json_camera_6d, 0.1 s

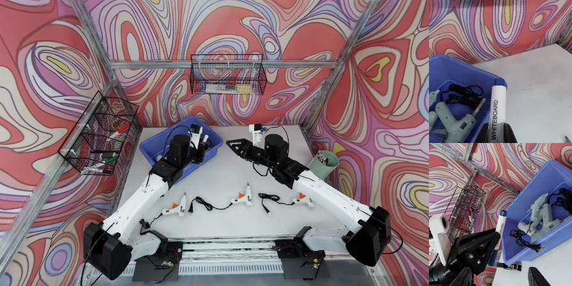R 71 9 712, -79 -32 53, 45 28 85, 51. L -56 4 763, 41 -38 83, 90 30 -31, 15. Camera 886, 0 -63 -77
{"right": {"position": [0.071, 0.009, 0.712], "rotation": [0.415, -0.907, 0.075, 0.455, 0.278, 0.846], "gripper": 0.051}, "left": {"position": [-0.056, 0.004, 0.763], "rotation": [0.131, -0.876, -0.465, 0.904, 0.298, -0.307], "gripper": 0.015}}

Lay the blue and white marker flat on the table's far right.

{"right": {"position": [0.043, -0.026, 0.712], "rotation": [0.439, -0.897, 0.053, 0.430, 0.262, 0.864], "gripper": 0.052}, "left": {"position": [-0.031, -0.026, 0.738], "rotation": [0.106, -0.750, -0.653, 0.851, 0.408, -0.331], "gripper": 0.000}}
